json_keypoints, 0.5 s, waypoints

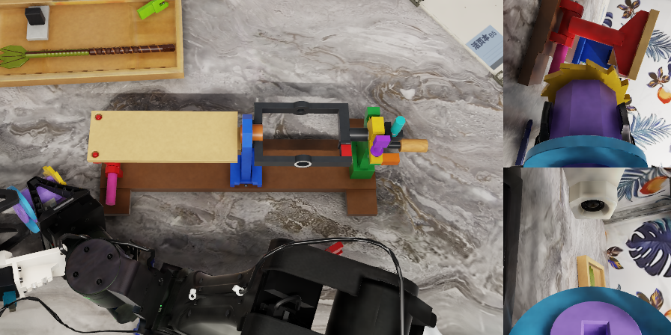R 249 234 75, 70 69 -17, 31 -7 95, 40. L 221 259 86, 38 -90 -19, 30 -7 95, 63. Camera -4 -6 834, 36 -2 -93, 1 -100 3
{"right": {"points": [164.6, 150.5, 96.0, 239.4, 235.8, 46.7, 257.9, 231.3, 103.4]}, "left": {"points": [175.4, 367.8, 108.4, 233.7, 256.2, 125.3, 209.1, 262.3, 46.3]}}

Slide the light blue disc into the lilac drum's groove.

{"right": {"points": [166.0, 147.4, 98.8, 247.6, 230.8, 69.1, 253.2, 229.7, 88.3]}, "left": {"points": [173.5, 364.6, 106.3, 233.2, 251.8, 131.3, 201.6, 258.7, 36.3]}}
